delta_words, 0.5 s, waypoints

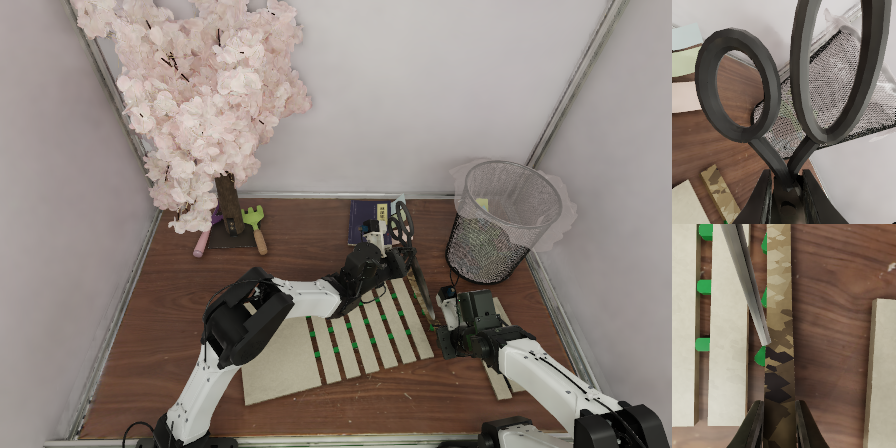R 279 846 393, -12 88 45, 97 0 25, 21. L 196 742 565, 76 18 62, 49 -78 -38, 23. Camera 888, 2 75 66, 100 -2 0

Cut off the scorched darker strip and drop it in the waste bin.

R close 21 L right 9 down 33 near 24 tipnear 3 tipleft 2 close 23
